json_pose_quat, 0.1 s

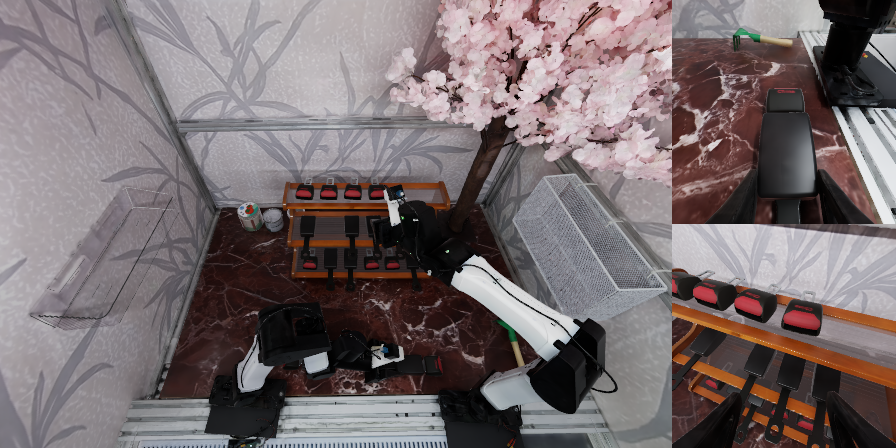R 382 -47 311, 82 33 -46, 39 -92 2, 72. L 91 -99 27, 3 -93 -37, -100 -4 1, 46. Camera -125 51 905, 63 5 -77, 6 -100 -1
{"right": {"position": [0.382, -0.047, 0.311], "rotation": [0.093, -0.835, -0.174, -0.513], "gripper": 0.072}, "left": {"position": [0.091, -0.099, 0.027], "rotation": [0.392, 0.601, -0.571, 0.400], "gripper": 0.046}}

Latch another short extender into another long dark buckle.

{"right": {"position": [0.434, -0.048, 0.330], "rotation": [0.027, -0.843, -0.056, -0.535]}, "left": {"position": [0.090, -0.104, 0.025], "rotation": [0.396, 0.595, -0.565, 0.413], "gripper": 0.000}}
